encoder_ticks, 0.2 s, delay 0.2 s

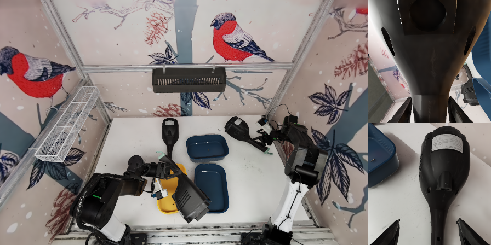R joints -23 129 107 -50 -47 -67, 504 -387 112, 47 59 -66, 78 -62 1, 72. L joints -17 93 26 77 80 100, 232 63 211, -11 -99 4, 33 -7 -94, 44. Camera -93 43 896, 67 0 -74, -1 -100 0
1791,3516,3268,1476,1510,1281,72,1858,3103,2348,2921,2953,3189,44

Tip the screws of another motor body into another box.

1791,3516,3268,1476,1510,1281,73,1857,3114,2360,2921,2919,3205,0
